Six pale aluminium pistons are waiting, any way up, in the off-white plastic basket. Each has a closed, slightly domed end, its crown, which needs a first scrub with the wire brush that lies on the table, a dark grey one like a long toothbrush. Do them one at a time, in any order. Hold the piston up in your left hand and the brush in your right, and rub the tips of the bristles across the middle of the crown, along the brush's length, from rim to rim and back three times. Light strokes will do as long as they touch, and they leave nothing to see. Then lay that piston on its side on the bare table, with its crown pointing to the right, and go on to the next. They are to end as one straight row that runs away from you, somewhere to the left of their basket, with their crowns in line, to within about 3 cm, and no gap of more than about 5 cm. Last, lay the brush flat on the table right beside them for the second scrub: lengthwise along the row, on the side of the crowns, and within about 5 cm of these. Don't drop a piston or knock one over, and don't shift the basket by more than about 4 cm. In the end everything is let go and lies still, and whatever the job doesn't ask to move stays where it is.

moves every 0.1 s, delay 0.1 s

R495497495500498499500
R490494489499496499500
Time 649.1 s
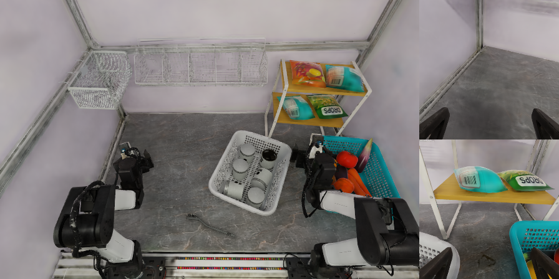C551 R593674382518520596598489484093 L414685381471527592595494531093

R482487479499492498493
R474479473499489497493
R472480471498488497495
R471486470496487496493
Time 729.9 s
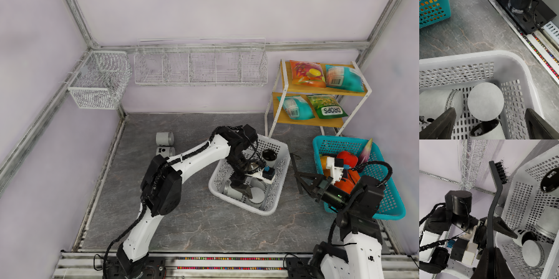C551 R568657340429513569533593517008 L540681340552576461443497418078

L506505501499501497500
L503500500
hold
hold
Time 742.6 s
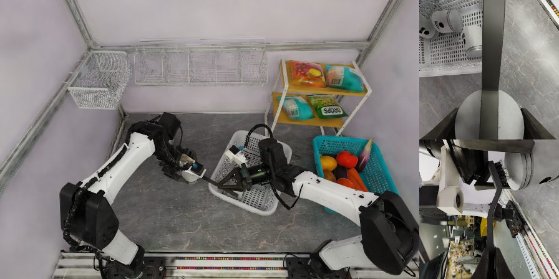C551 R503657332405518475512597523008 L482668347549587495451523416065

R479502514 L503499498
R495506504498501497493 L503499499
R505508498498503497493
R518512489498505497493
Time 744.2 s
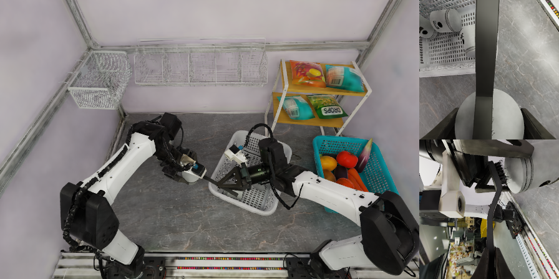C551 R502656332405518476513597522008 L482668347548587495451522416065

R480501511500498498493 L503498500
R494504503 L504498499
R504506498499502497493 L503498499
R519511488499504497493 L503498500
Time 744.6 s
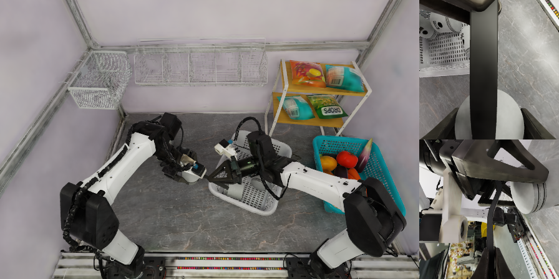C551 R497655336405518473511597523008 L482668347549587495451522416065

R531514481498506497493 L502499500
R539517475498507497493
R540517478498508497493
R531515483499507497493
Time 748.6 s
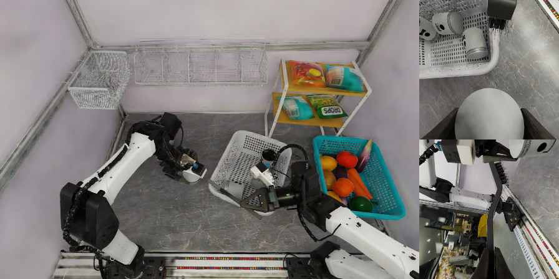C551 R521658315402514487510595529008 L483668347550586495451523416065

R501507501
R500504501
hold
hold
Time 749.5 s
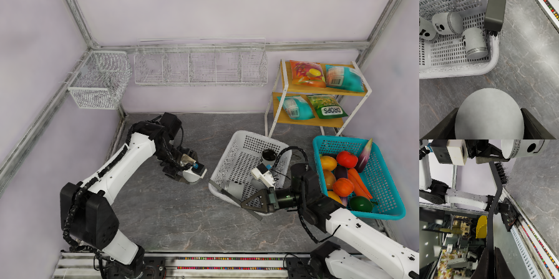C551 R522660316402516489512595529008 L483668347550586495451523416065

R531499485504498499493 L481513513500491518490
R528491494509497496493 L474517517500488523490
R522481502513496494493 L471521520500486526490
R519477510518495492493 L468523520500484528490
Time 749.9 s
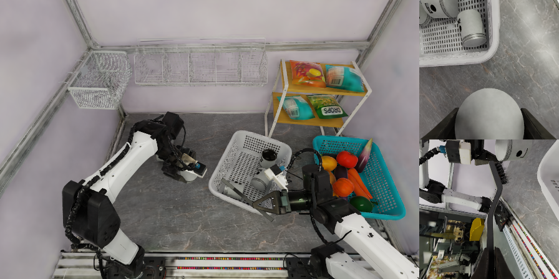C551 R531660317402521497518592536008 L479671350538593499453518414065

R521484513519496490493 L466522520500484529490
R525491513519497488493 L465521521501483529490
R527494513520497486493 L464520521501483530490
R527492514521497486493 L463520520501483530490
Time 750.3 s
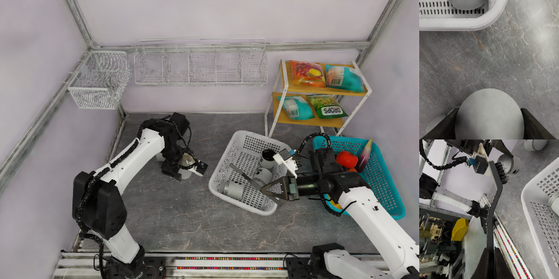C551 R538654326405532503529580553008 L472678355515599502461508408065

R526492515521498485493 L463519520502484531490
R526492517521498485493 L462518520502484531490
R526491518520499486493 L462516519502484531490
R526491522520500486493 L461515519502484531490
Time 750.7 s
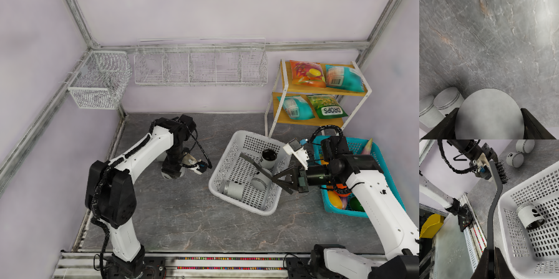C551 R548651334412545514541559570008 L465684362490599504473501404065

R525493523520500486493 L460515517502484532490
R524494525520500486493 L459514516502484533490
R524496527521500487493 L459513516502485533490
R524497530522501487493 L460513515502486532490
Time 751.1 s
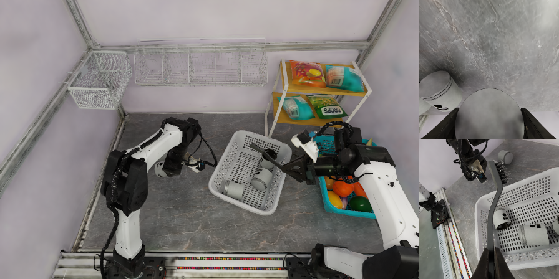C551 R556650342420554527550535579008 L458691368467594502487498401065

R525497533523501487493 L461512514501487531490
R524495535524501487493 L466515511501490526490
R525494537524501487493 L471517509500493522490
R524493537524501488493 L476516505500496517490
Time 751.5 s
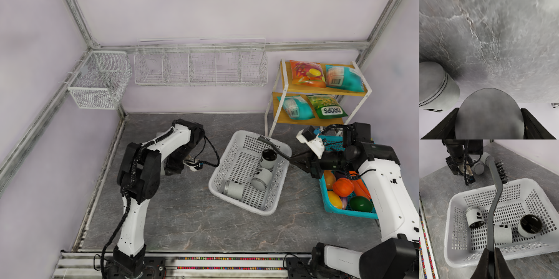C551 R565651351429558540555510583008 L452698372449586498499497400065

R522493534523501489493 L479514506500498514490
R517493528519501491493 L481510506501499511490
R513495523516501493493 L482508504500499510490
R511498519512501495493 L482506502500499510490
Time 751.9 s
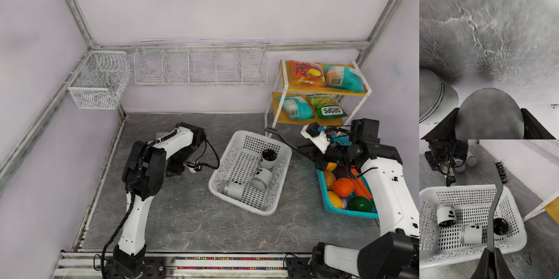C551 R572650360437556554556484582008 L451703374446584498501498400065

R510500516509501496493 L481506500498499511490
R508499514508501497493 L481506499498499511490
R506500511506500498493 L481506498497500511490
R504500509504500499493 L481504498498500511490
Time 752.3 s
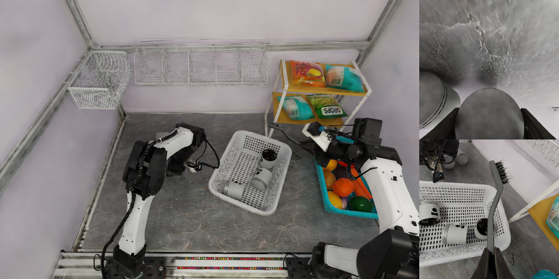C551 R575650365441553560555472579008 L451704375446584499501499400065

R504500508504501499493 L481504498498500511490
R504500508504501499493 L481504497497500511490
R505500508504501499493 L481505496497500511490
R504499506503501500493 L481505496497500511490
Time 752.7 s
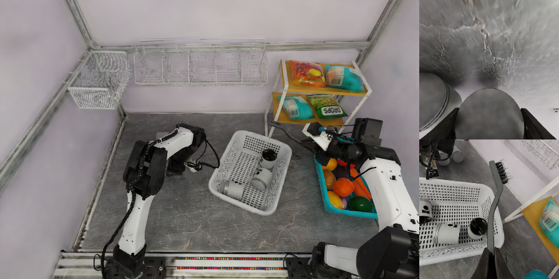C551 R576650367442552563554466577008 L451705376446584500501500400065

R502500504 L481504496497500511490
R500501502 L481503496497500511490
R499501502 L480503495496500511490
L480503495496499511490
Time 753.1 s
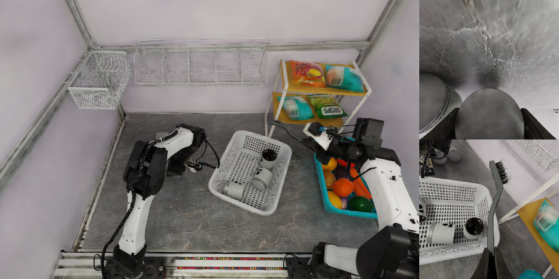C551 R577649368443551565554463576008 L451705376445584500501501400065

L482502495497499510490
L485501495497499508490
L488500495497500506490
L491500496497500505490
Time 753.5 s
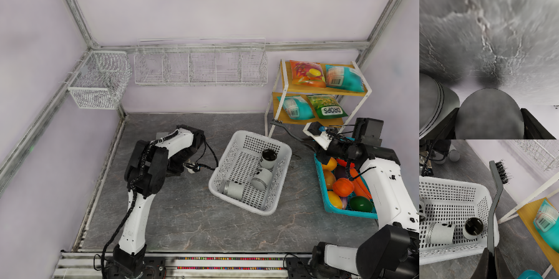C551 R577650369443551565554463576008 L448706376441581499502500400065

L495499497498500503490
L498498499
L500497500
L501497501
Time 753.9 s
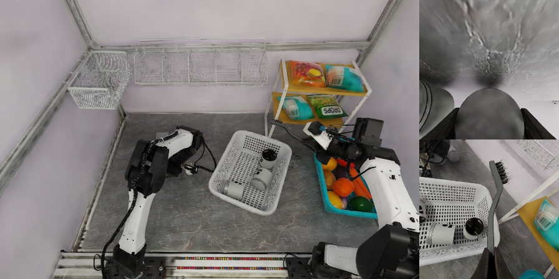C551 R577650369443551565555465576008 L446707375438578497502497400065

L501498501
L501498501
L502498502
L502498502
L502498502
L502498502
L502498502
L502498502501500499514
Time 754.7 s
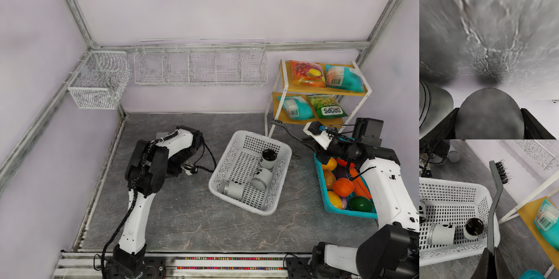C551 R577650369443551565555465576008 L446707374438578496502497400065

L501499501501500499510
L501499501501500499508
hold
hold
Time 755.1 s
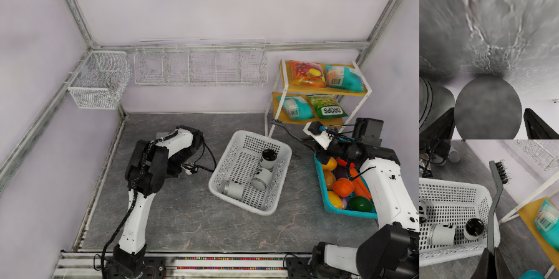C551 R577650369443551565555465576008 L446706375438578497502497400075

hold
R501500501502500498493
R502499502505500497493
R504498505511501494493 L502497500
R506495507517502491493 L502493500
R508490510523503487493 L504482500502500499500
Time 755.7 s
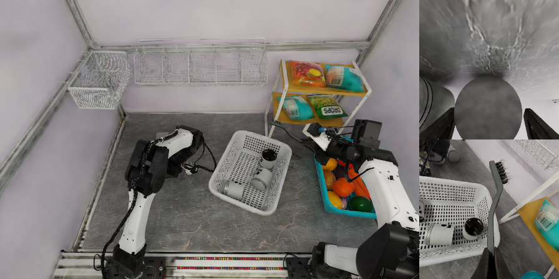C551 R577652369443549566555463575008 L446706375438578497502497400075

R511484513527504485493 L506471500504500499500
R513482516530505483493 L510460501506500498500
R513482517530505483493 L513453500508500498500
R514481518531505483493 L518457500511499496500
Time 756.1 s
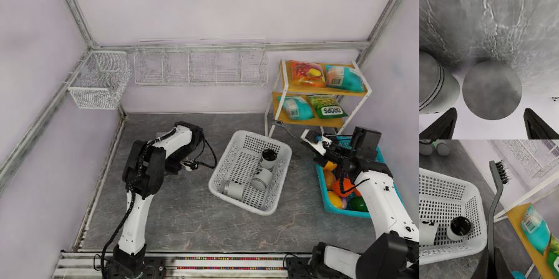C551 R579652370449541576551443565008 L447699376439579500502502400075

R514478518532506483493 L519463499512497495500
R514476518533506482493 L523473500514494491500
R514473517533507482493 L528480501516492487500
R514471516532507483493 L538483499515491484500
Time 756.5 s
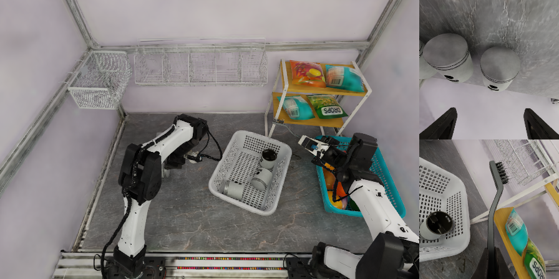C551 R581654374455529584543424549008 L453688377443582509505515401075

R513471515530507485493 L546483500514490481500
R511474513525506488493 L543486501512491482500
R510478511520506490493 L543486499510490482500
R509480509517506492493 L543485496509490482500
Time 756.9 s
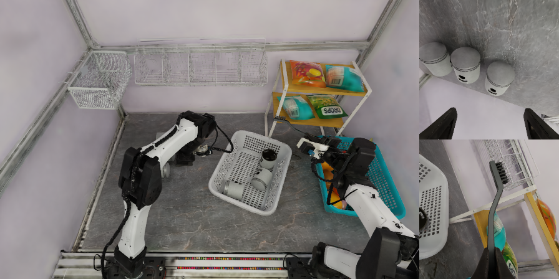C551 R583651377459515590534411531008 L464682377455587517514526405075

R509483507514506493493 L542485497509491483500
R508486506511505495493 L544485496509491482500
R507488505508505496493 L545485496509490481500
R507488504506505497493 L542484497508491482500
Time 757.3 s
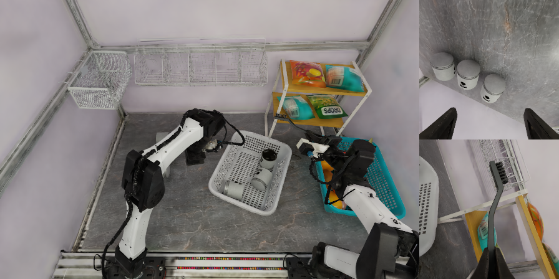C551 R584649378460509591530407522008 L476678376466592522525531408075

R507490504505505497493 L545484498508490481500
R507491503505505498493 L548486497507489480500
R506491503504504498493 L542491498505490482500
R504493502503503499493 L545499497501489482500
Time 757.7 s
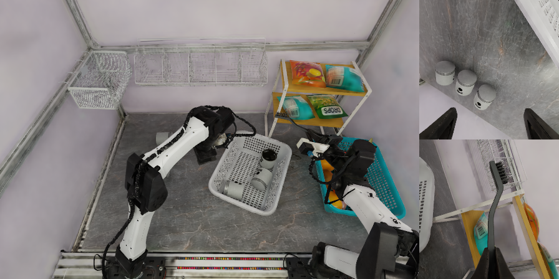C551 R584648378461507592529406519008 L487672374479594527538533414075

R503496501 L548508497497488481500
R501497500 L542512499496490484500
R500498500 L545519496492490484500
R500498500 L547521495490489483500
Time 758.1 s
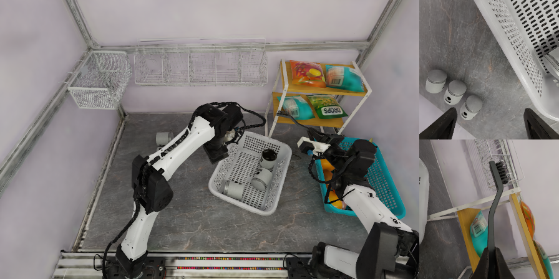C551 R585647379463506593529406517008 L498670373492596526551527418075

L542518497491490484500
L545519494490490483500
L548519493489489482500
L543516495491490484500
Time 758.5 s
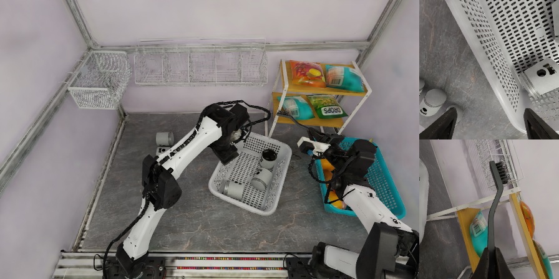C551 R585647379464506593529406517008 L508673372503598519562513423075

L547518494490490483500
L549519493489489482500
L544516496491491484500
L548517495491490483500
